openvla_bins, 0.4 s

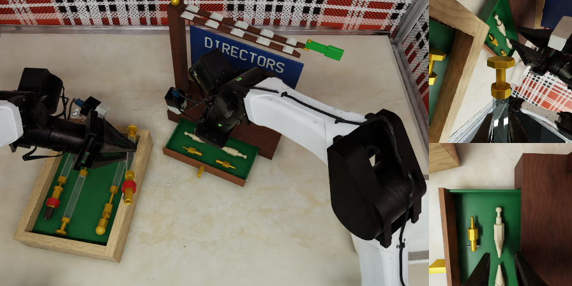R -16 -23 803, -29 26 92, 41 -84 37, 26. L -168 14 695, 84 23 49, 51 -66 -55, 14. Camera 755, 3 -47 -88

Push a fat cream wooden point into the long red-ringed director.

120 130 135 128 128 127 60 128 128 128 128 128 128 0
